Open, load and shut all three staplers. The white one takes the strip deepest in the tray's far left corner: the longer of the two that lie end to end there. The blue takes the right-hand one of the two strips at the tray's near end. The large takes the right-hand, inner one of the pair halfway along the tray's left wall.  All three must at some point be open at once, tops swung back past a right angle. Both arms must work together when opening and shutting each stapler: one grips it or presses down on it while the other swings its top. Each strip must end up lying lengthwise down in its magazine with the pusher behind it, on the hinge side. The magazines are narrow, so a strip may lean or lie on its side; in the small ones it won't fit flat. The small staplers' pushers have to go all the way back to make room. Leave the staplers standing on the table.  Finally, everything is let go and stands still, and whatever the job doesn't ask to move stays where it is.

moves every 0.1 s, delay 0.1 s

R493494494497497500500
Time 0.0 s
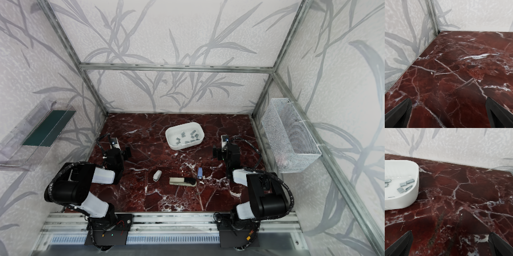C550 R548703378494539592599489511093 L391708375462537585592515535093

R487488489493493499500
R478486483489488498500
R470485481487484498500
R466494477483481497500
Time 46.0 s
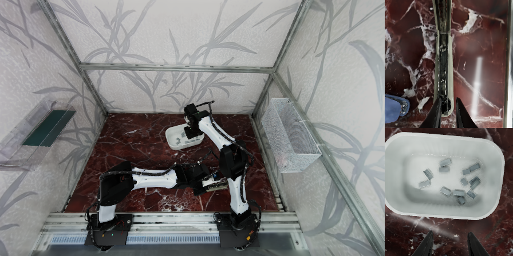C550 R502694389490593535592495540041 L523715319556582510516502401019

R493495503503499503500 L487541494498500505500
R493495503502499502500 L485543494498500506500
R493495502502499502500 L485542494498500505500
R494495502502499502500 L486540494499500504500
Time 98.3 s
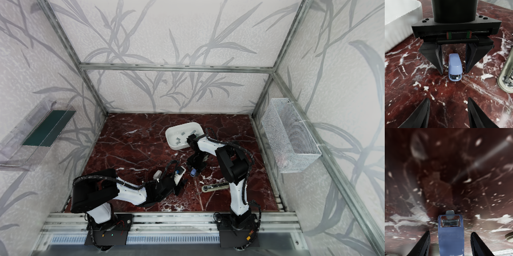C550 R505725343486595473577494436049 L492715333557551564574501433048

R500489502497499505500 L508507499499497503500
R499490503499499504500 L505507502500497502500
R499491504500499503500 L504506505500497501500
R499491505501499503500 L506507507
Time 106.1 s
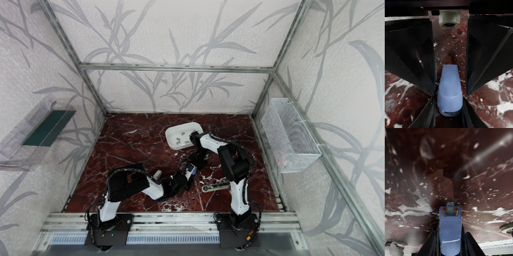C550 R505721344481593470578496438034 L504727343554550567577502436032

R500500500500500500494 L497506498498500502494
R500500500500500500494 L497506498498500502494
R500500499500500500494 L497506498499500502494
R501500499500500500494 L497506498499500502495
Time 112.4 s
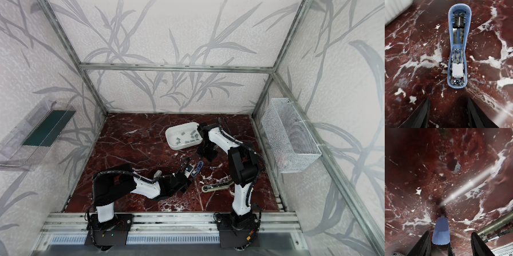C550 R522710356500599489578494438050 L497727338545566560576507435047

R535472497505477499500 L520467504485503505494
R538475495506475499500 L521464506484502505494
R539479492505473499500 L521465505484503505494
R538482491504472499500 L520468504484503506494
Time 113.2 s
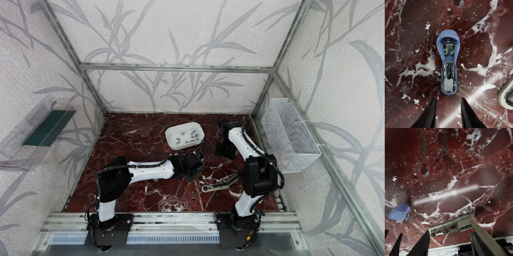C550 R545698351502600495597497474050 L503717340525591534573505432030

R519491497504483499500 L512492501490502503494
R519491497504485499500 L517491505492502501494
R519490498504487499500 L519489507494501499494
R513491500504490500500 L517487507496501497500
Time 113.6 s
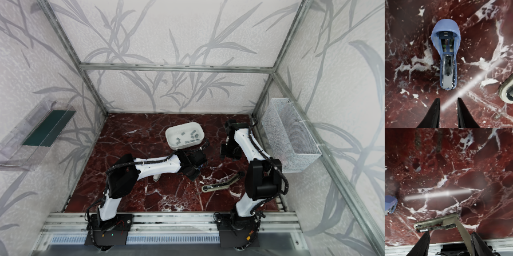C550 R551697350503600497599497489050 L502718339515596523572506431021

R510495500503492500500 L517490507499501495500
R508497500503494500500 L517493507500501494500
R507498500504495500500 L519495508501501493500
R507497501504495500500 L520497509502501492500
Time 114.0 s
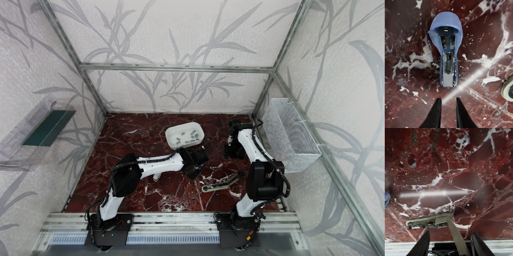C550 R555696349503600497600497496050 L502719339510598519572506431019

R507496503505495500500 L521496510503501491500
R507496505505496500500 L522495510503501490500
R505497505505497500500 L522495510503501490500
R503496505505498499500 L520495509503501491500
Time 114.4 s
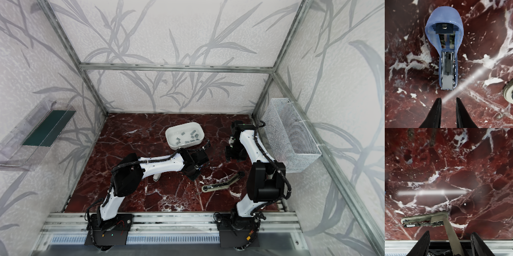C550 R557697348502600497600498499050 L502720339510598518572506430019

R501496506505499499500 L519494509503501491500
R501495506505499499500 L519494509503501491500
R501495506505499500500 L519494509503501491500
R500495506505499500500 L519493509503501491500
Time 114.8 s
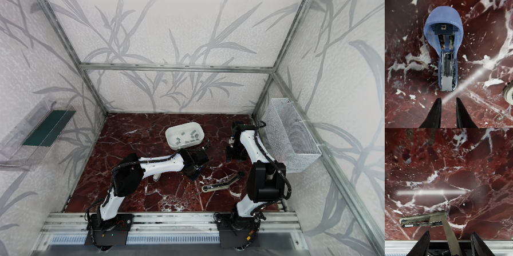C550 R557697348503600497600497500050 L502721339510598519572506430019

R500495506505500500500 L519492509502501491500
R500495506505500500500 L519492509502501492500
R500495506505500500500 L519492509503501491500
R500495506505500500500 L519492509503501492500
R500495506505500500500 L519491509503501491500
R500495506505500500500 L519491509503501491500
R500496505504500500500 L519491509503501491500
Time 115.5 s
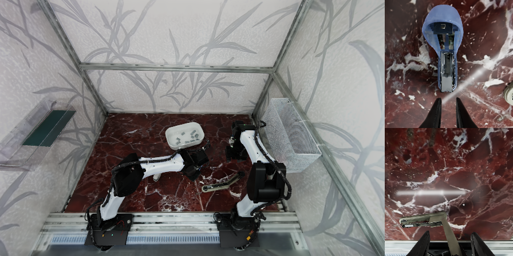C550 R557697348503600498600497500050 L502721339510598518572505430019

R500498504 L519491509503501491500
L519491509503501491500
L518492509502501492500
L515492507502501494500
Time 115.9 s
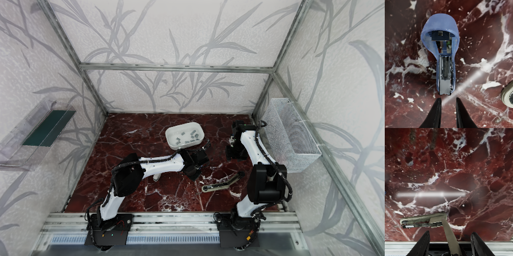C550 R557696348503600500600497500050 L504721339513597519572504430019

L511493506502500496500
L510494505502500496500
L510494505502500496500
L510494505502500496500
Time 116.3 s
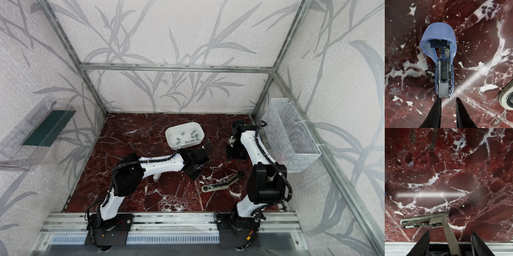C550 R557696348503600500600497500050 L505721340515597519571503430019

L508494504501500497500
L508494504501500497500
L508494504
L508494504
L510495505
L513495506
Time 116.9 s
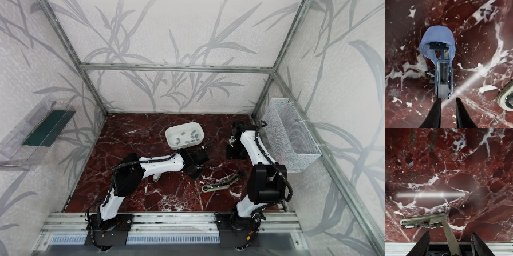C550 R557696349503600500600497500050 L505720340515597519571503430019

L514496506
L511497504
L507497502
L505496501
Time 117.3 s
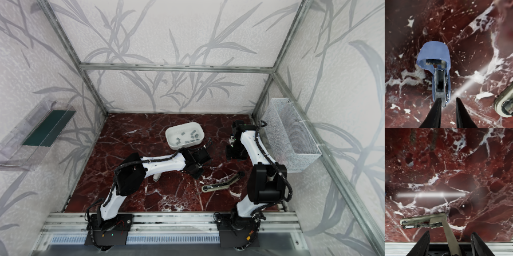C550 R557696349503600500600497500050 L508720341517597520571502430019

L505496501
L505496501
L504496500
L504496500
L504496500
L504496500
L504496500
L504496500
L504496500
L504496500
L503497500
hold
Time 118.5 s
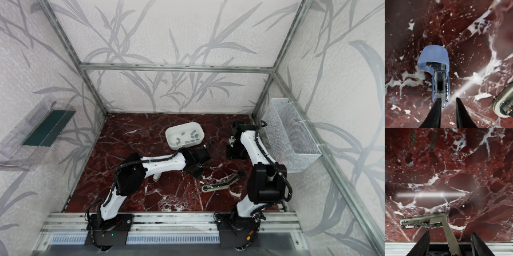C550 R557696349503600500600497500050 L508720342518596520572502430019

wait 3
L499504500
L499507499
L498510498
L497514498500501500500
L494518496
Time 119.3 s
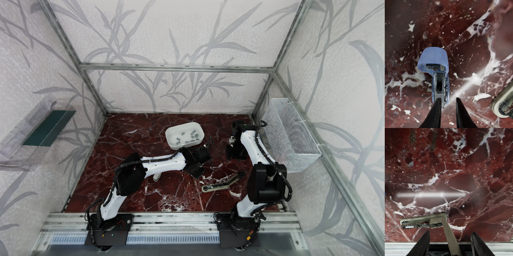C550 R557696349503600500600497500050 L509720342518596521571502430019

L491520494
L491518494
L492514496
L492513496
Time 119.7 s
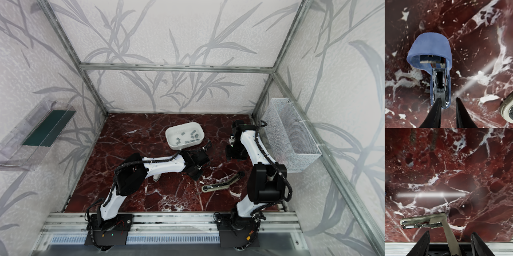C550 R557696349503600500600497500050 L507724341518596520571502430019

L490515494
L489518492
L487520491498501503500
L486521490498501504500
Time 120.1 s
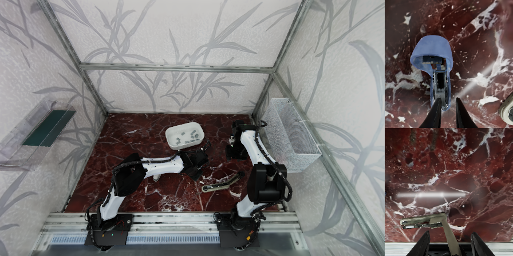C550 R557696349503600500600497500050 L507724341521595523572501430019

L485521490497501504500
L485521490497501505500
L484522489496501506500
L484522489496501506500
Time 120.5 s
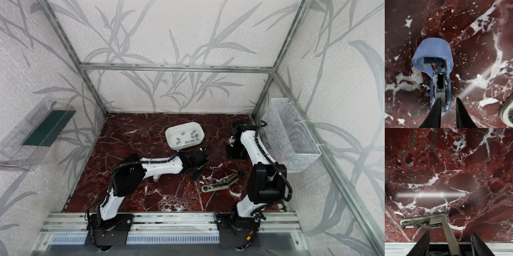C550 R557696349503600500600497500050 L508724342523594524572500430019

L484522489496501506500
L484522489496501506500
L484522489496501506500
L483522489496501507500
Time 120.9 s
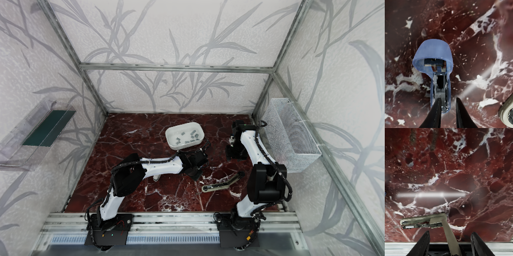C550 R557696349503600500600497500050 L508724342523594524572500430019

L483522489495501507500
L483522488495501507500
L486522491495501507500
L489522494495501507500
L492521497495501507500
L495521498496501506500
L496521499496501506500
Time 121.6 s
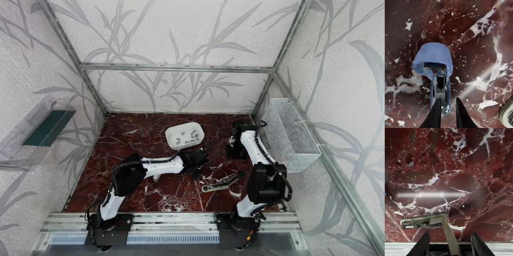C550 R557696349503600500600497500050 L508724342523594524572501430019

L496521500496502506500
L498522501495502506500
L498522501495502506500
L497522500495502506500
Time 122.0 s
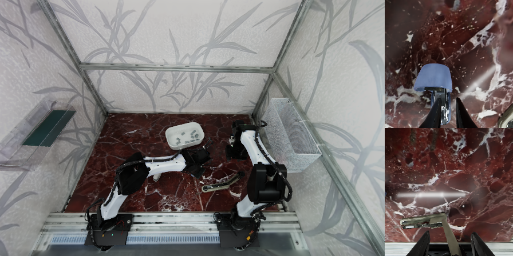C550 R557696349503600500600497500050 L512724345523594525572501431019

L496522499495502506500
L493522496495502506500
L491523495495501506500
L497501499495501506500
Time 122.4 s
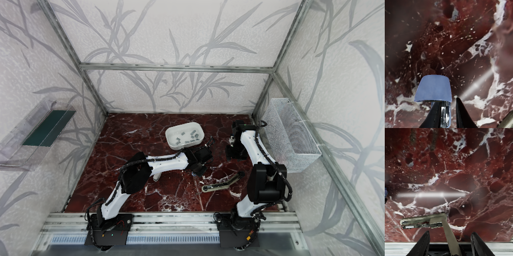C550 R557696349503600500600497500050 L514723347523594524572501430019

L505478504495501506500
L505466503496501505500
L499458501498501503500
L481473491498501504505
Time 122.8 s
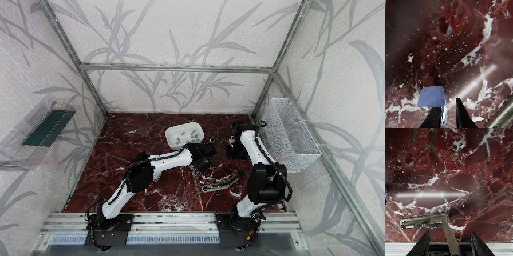C550 R557696349503600500600497500050 L518717349521595522572500430019

L472489485498501505505
L470493484498501503500
L480487490
L488482495502501497500
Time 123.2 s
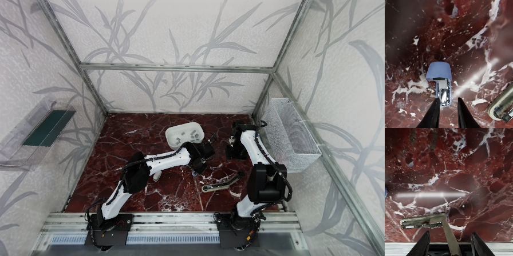C550 R557696349503600500600497500050 L511716345515597518571502430023

L491483497503501496500
L489486496502501497500
L490487496502501497500
L492486497503501496500
